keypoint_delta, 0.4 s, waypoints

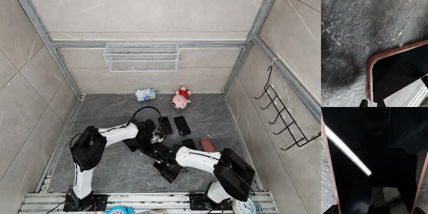R 66 864 251, 1 100 -1, 63 0 78, 71. L -39 849 335, 40 85 -35, 65 -53 -54, 12. Camera 888, 0 77 64, 100 0 0

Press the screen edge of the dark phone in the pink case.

R507522496515501500510497492 L501502499496501499503497494
